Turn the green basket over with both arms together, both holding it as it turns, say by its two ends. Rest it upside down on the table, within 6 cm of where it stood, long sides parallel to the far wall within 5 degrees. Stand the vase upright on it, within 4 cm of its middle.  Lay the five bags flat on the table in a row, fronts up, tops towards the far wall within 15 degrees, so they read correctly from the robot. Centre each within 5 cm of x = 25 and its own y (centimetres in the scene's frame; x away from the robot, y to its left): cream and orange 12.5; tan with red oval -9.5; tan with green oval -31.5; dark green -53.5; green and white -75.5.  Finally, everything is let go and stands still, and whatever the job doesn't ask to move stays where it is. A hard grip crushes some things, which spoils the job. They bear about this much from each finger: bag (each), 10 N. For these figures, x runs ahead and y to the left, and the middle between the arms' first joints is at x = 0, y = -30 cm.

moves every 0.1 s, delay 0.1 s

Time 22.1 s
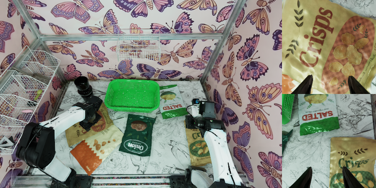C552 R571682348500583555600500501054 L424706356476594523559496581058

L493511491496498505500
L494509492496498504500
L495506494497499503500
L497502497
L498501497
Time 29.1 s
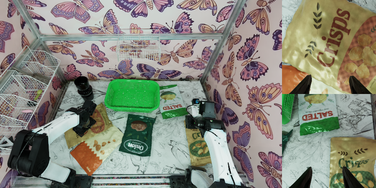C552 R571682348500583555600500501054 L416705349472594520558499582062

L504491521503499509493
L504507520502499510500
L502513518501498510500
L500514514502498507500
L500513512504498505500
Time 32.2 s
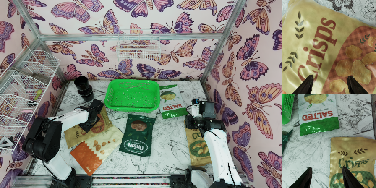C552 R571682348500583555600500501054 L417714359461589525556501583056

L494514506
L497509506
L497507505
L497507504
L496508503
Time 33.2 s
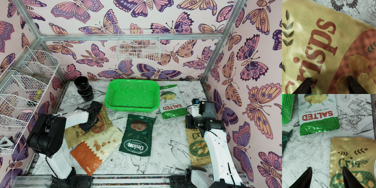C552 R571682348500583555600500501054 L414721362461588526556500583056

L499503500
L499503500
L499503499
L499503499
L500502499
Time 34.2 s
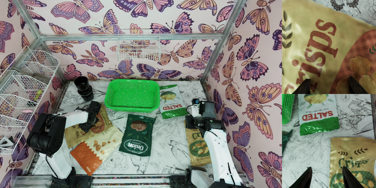C552 R571682348500583555600500501054 L413721362462589526557501582052

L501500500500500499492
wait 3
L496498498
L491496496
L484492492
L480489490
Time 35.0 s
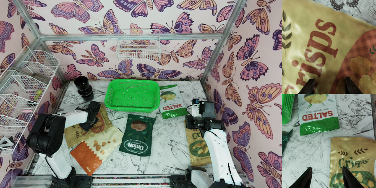C552 R571682348500583555600500501055 L412722362463589526557500582044

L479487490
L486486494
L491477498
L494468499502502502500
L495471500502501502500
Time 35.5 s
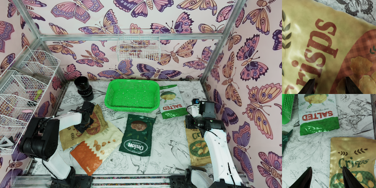C552 R571682348500583555600500501055 L407720358464590523557501582044

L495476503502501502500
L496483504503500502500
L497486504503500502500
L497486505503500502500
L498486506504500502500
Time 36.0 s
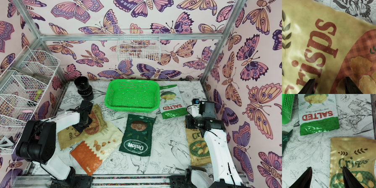C552 R571682348500583555600500501055 L406716357464591523557502582044

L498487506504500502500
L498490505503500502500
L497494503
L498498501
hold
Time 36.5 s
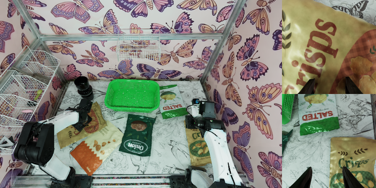C552 R571682348500583555600500501055 L406713358464590525557500582044

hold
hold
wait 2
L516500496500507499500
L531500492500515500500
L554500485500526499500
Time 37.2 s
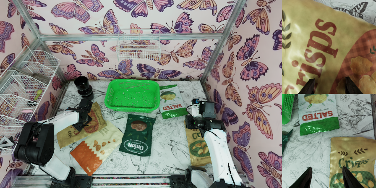C552 R571682348500583555600500501055 L407712358463589526559501580044

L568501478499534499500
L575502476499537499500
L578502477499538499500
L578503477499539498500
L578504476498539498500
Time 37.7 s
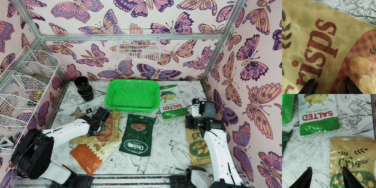C552 R571682348500583555600500501055 L435711350478589541590502544044

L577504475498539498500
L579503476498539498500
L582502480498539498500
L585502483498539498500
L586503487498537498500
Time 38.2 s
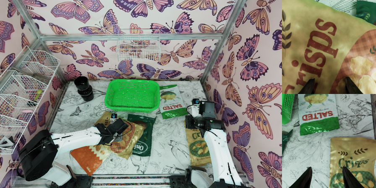C552 R571682348500583555600500501055 L466710340500589546600503493044

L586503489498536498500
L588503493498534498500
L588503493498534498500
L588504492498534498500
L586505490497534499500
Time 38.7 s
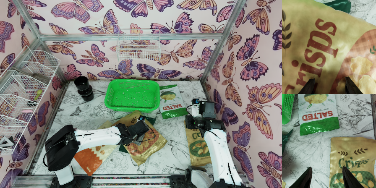C552 R571682348500583555600500501055 L500708337521589541587502451044

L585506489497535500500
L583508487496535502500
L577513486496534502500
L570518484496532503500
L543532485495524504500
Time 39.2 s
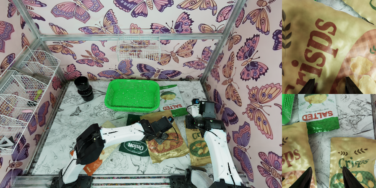C552 R571682348500583555600500501055 L535706337537587531561502421044

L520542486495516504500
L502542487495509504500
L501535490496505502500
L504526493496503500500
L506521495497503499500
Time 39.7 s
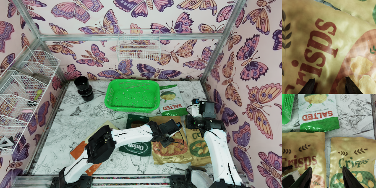C552 R571682348500583555600500501055 L542713334537590524549503413044

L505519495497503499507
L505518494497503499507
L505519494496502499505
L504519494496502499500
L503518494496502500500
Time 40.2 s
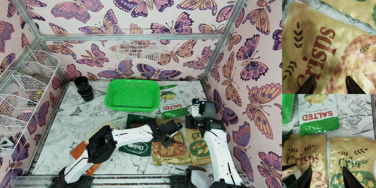C552 R571682348500583555600500501055 L542714334539589524548503412050

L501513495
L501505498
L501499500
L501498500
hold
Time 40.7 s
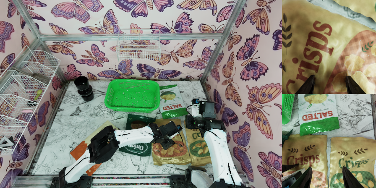C552 R571682348500583555600500501055 L543719333539590520546500411050

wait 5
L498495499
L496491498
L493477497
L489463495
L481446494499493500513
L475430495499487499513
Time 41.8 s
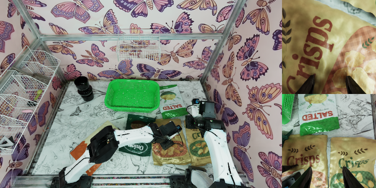C552 R571682348500583555600500501055 L541717332536591519546500411053

L454440494496473499507
L434458493493460501500
L418478491491451504500
L415487493490446505500
L415489496491444504500
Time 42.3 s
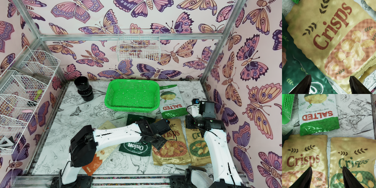C552 R571682348500583555600500501055 L522702327527594523573495432063

L413487497492443504500
L410487497494447503500
L409488496496453503500
L408491494498460503500
L408493493500465504500
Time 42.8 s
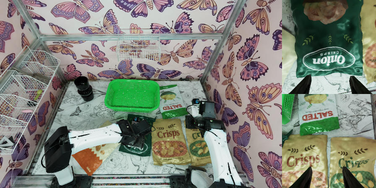C552 R571682348500583555600500501055 L490701325508597522599495487063

L408495493501469504500
L408496493501471504500
L417501493501475505493
L426507493501478505493
L449518494501486505500
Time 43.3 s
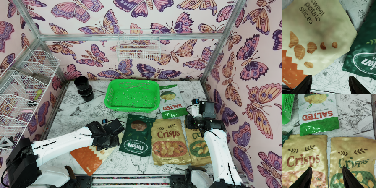C552 R571682348500583555600500501055 L456701322498598521597497524058

L467527496501491504500
L485524500502495503500
L494518505504497501500
L497508507504497501500
L496503505504497501500
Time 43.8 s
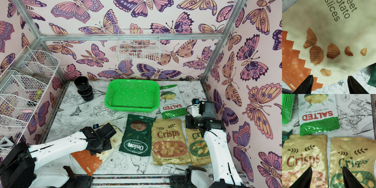C552 R571682348500583555600500501055 L447711320494598519595500532056

L494500504503497502500
L492500502502497503500
L491500501502498503500
L491500501501498504500
L492500500501498503500
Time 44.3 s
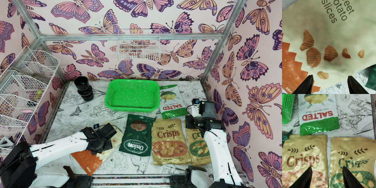C552 R571682348500583555600500501055 L447711321494598520594499533056

L494499500
L496499499
L497499499
L498499499
hold
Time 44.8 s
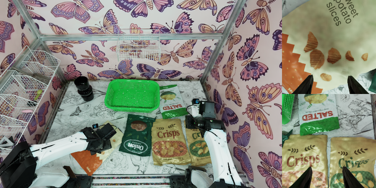C552 R571682348500583555600500501055 L445711321492597521594501534056

hold
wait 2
L501503499
L500508498
L499512498500499500500
L501513499
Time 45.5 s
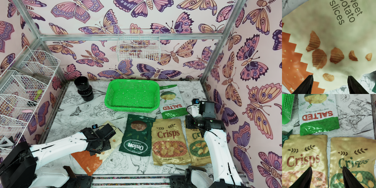C552 R571682348500583555600500501055 L444712320491597520594502535056

L503515503
L503516505
L503516506
L503514506
L504512506
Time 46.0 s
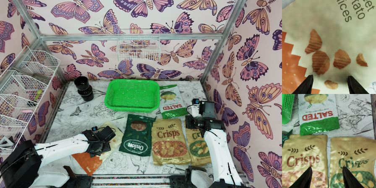C552 R571682348500583555600500501055 L443718320490597520593502536056

L504511506
L503511505
L503512505
L503511504
L503508504
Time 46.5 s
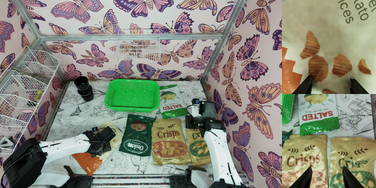C552 R571682348500583555600500501055 L443720321491597521593501537056

L503505503
L502504503
L502504502
L501504502
L501504501
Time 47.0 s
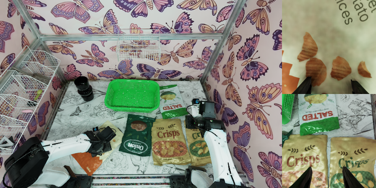C552 R571682348500583555600500501055 L444721322491597521593500536056

L501503500
hold
hold
hold
L500500500500500500488
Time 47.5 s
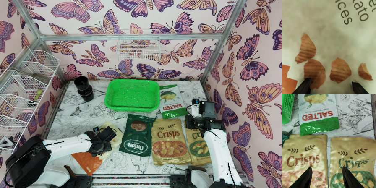C552 R571682348500583555600500501055 L444722322491597521593501536056

L500500500500500500488
L500500499500500500493
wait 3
L495498500
L490496500
L482490502
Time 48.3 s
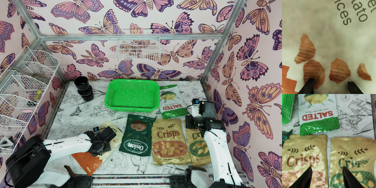C552 R571682348500583555600500501055 L444722322491597522593500536045

L475485503
L481476502
L489471500
L496478497498503500500
L500484500
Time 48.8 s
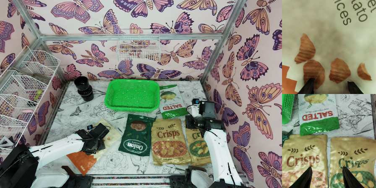C552 R571682348500583555600500501055 L437717323490597522593501537045

L501490501
L502492501
L503492503
L504492504
L504492505502500497500
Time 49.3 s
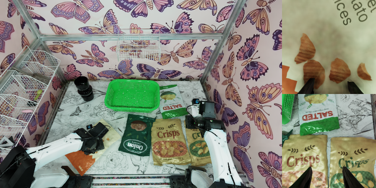C552 R571682348500583555600500501055 L436715322490597520593503536045

L503494504
L501497502
hold
hold
hold
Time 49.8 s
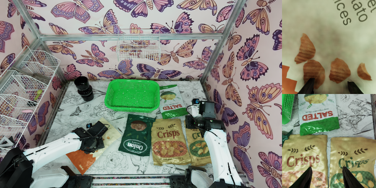C552 R571682348500583555600500501055 L437713323492597521593500536045

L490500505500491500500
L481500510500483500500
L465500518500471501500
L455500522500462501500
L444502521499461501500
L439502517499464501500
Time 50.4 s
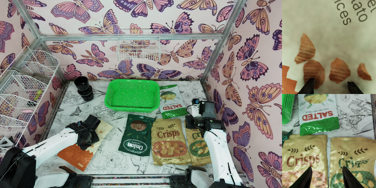C552 R571682348500583555600500501055 L425712330487597518578499563045

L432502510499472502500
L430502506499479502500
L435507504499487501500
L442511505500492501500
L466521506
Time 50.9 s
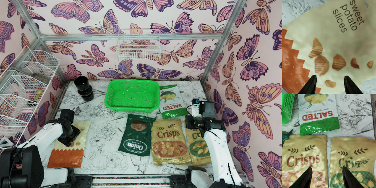C552 R571682348500583555600500501055 L396713333480597510546501589044

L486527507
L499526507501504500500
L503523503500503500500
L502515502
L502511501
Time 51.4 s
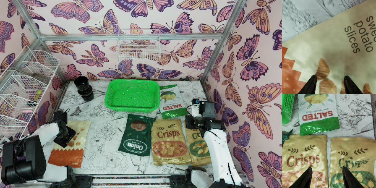C552 R571682348500583555600500501055 L389719334480598509544501590044

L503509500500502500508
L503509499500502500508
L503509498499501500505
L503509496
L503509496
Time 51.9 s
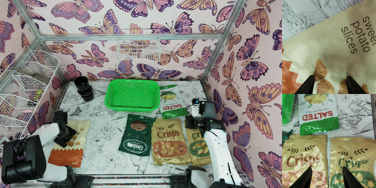C552 R571682348500583555600500501055 L389720335479597511545500589052

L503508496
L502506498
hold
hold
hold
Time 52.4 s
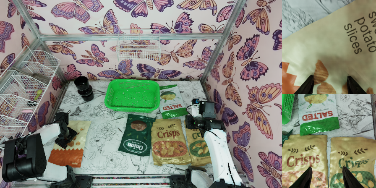C552 R571682348500583555600500501055 L390722334479597509545501589052

L498500499
L495500500
L493500500
L492500500
L489499501
L489499501
L488498501
L486498502
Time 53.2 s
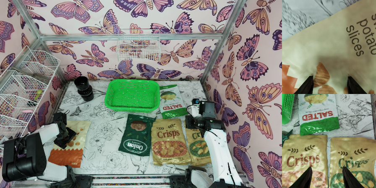C552 R571682348500583555600500501055 L388722334481598510546500589052

L486498502
L485498502
L500500500500500500500
L500500500
hold
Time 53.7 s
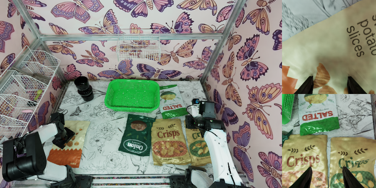C552 R571682348500583555600500501055 L386722334482598510546500589052

hold
L499497499
L500493499
L502484497
L503474498501499502500
L503472496505499511500
L500473497510498520500
L497481494510496522500
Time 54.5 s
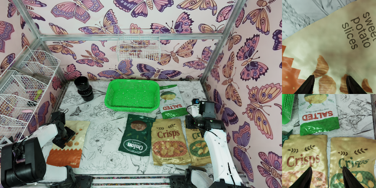C552 R571682348500583555600500501055 L389717334479597513548499588052

L492488493508494520500
L488491498506493515500
L488491502505494510500
L489491503504495507500
L492492503504497505500
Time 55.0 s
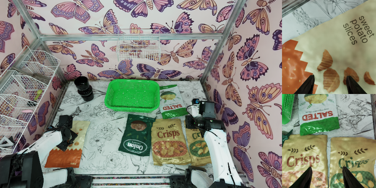C552 R571682348500583555600500501055 L390716331463591517547502588052

L493492503503498504500
L494493502503498504500
L495494502502498503500
L497496501
L499498501
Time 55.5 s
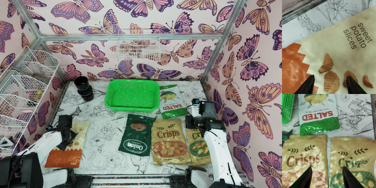C552 R571682348500583555600500501055 L388714331460590518544502590052

L500498501
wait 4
L497506502500502500500
L495511503500503500500
L494516503500504500500
L494519500499504499500
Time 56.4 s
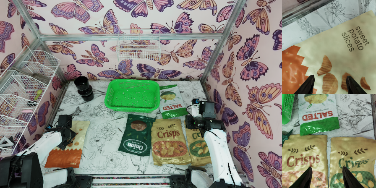C552 R571682348500583555600500501055 L387715333458588521545500589052

L497516499498504498500
L498513501499503498500
L499513502499503498500
L500514500498502498500
L499516499498502498500
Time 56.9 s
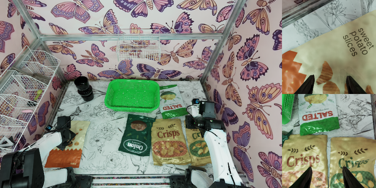C552 R571682348500583555600500501055 L385717333458588521546501589052

L499516500498502498500
L499515499499502498500
L500512499499502498500
L501509498
L502508498498501498500
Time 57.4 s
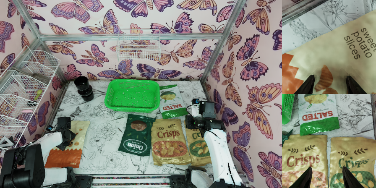C552 R571682348500583555600500501055 L384720334458588522547501588052

L502509497498501497500
L502509496498501497500
L502507497
L502504498
L501502499
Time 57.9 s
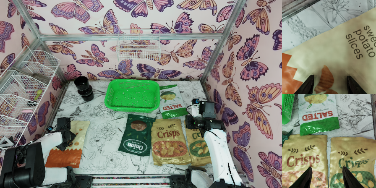C552 R571682348500583555600500501055 L384722333460589521547501588052

hold
hold
hold
hold
L500500499499500500490
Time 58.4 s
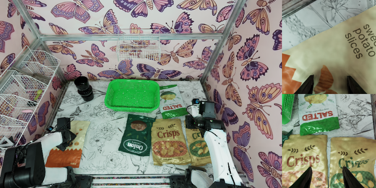C552 R571682348500583555600500501055 L384722334460589521548500588052

L500500499499500500490
L500500499499500500494
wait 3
L500497499
L500494499
L500487500
L500480501
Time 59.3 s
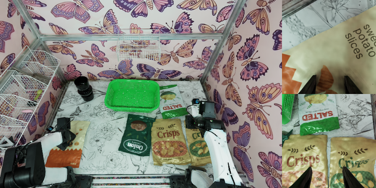C552 R571682348500583555600500501055 L384722333460589521548501588043

L500481502
L499485504
L499490505503500501500
L499492505503500501500
L499491507504500501500
